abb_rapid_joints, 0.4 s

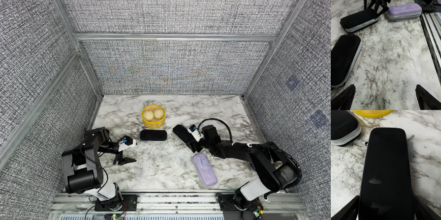R joints 27 92 36 10 -12 -11, 323 -101 42, 51 49 -70, 68 -73 -1, 78. L joints 17 90 50 -67 54 111, 222 230 105, 7 -82 -56, -100 -8 0, 91. Camera -121 68 877, 64 -1 -77, 0 -100 0
T_ROB_R: MoveAbsJ [26.9,91.6,36.0,10.0,-12.1,-10.9], vmax, fine, tool0;
T_ROB_R: g_MoveTo 78.3;
T_ROB_L: MoveAbsJ [16.7,89.8,49.7,-67.2,53.7,110.7], vmax, fine, tool0;
T_ROB_L: g_MoveTo 91.0;

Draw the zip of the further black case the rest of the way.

T_ROB_R: MoveAbsJ [26.6,94.6,34.8,21.6,-12.9,-9.7], vmax, fine, tool0;
T_ROB_R: g_MoveTo 60.7;
T_ROB_L: MoveAbsJ [16.7,89.7,49.5,-67.2,53.7,110.5], vmax, fine, tool0;
T_ROB_L: g_MoveTo 92.4;
